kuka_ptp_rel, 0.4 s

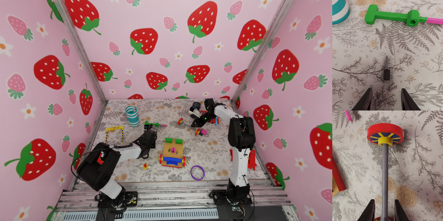R joints 8 125 98 -53 -33 -36, 441 -157 63, 9 56 -82, 72 -60 -34, 27. L joints -33 90 37 3 -21 -25, 335 163 40, 69 -1 -73, 0 -100 2, 38. Camera -132 66 863, 67 -2 -74, -2 -100 1

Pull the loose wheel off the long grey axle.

R: PTP_REL {A1 1.23, A2 1.19, A3 -0.90, A4 2.85, A5 0.20, A6 1.36}
R: GRIP(25.1)
L: GRIP(38.7)
